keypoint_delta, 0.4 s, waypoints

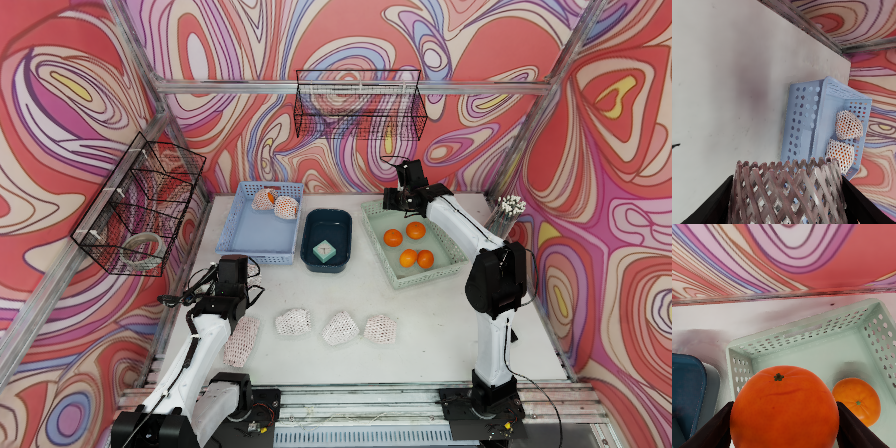R 192 702 672, -9 73 68, 99 13 0, 66. L -287 749 410, -33 68 65, -10 -71 70, 71. Camera 885, 0 77 63, 100 0 0

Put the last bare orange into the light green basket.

R525548547500541439485519478 L434518479488583426502516407
